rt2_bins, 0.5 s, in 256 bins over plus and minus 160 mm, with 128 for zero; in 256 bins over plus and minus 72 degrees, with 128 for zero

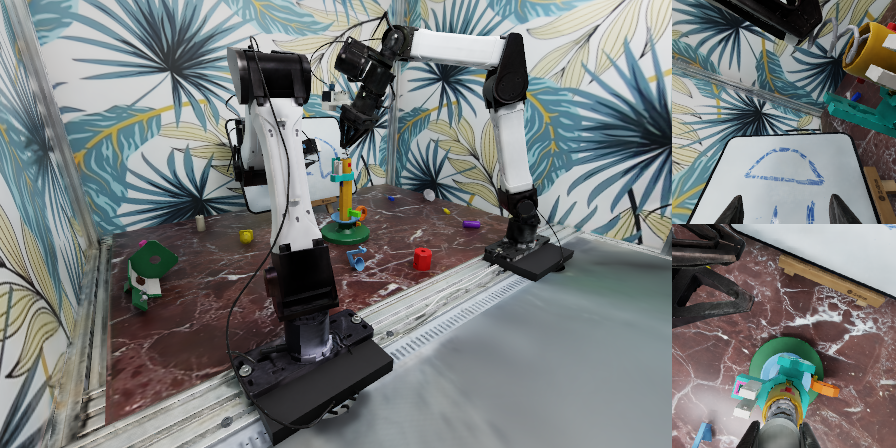R 336 -12 262, 42 20 -88, 42 -91 -1, 21. L 409 61 232, 20 -98 3, -35 -10 -93, 46. Camera -301 462 349, 77 -53 -36, -57 -82 0

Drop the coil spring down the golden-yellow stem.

0 128 128 127 127 128 128 255 128 128 128 128 128 128 130
